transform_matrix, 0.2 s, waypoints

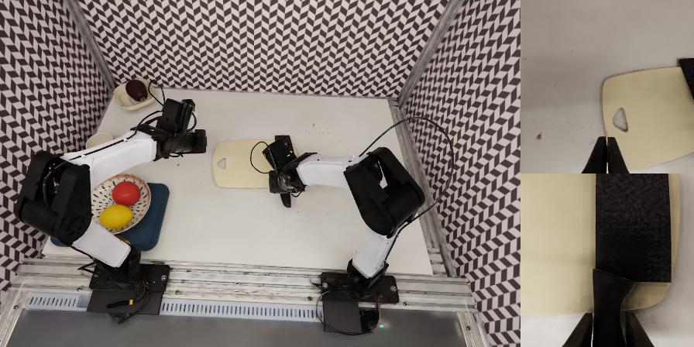R 304 -104 23, 41 4 -91, 10 -99 0, 27. L 375 158 130, 61 -23 -76, -9 -97 22, 0. Camera -193 -28 844, 55 0 -84, 4 -100 3
right matrix: 0.908 0.103 0.405 0.304 0.093 -0.995 0.044 -0.104 0.408 -0.003 -0.913 0.023; gripper: 0.027
left matrix: 0.788 -0.091 0.609 0.375 0.063 -0.972 -0.226 0.158 0.612 0.216 -0.761 0.130; gripper: 0.000

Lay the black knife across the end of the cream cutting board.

right gripper: 0.048
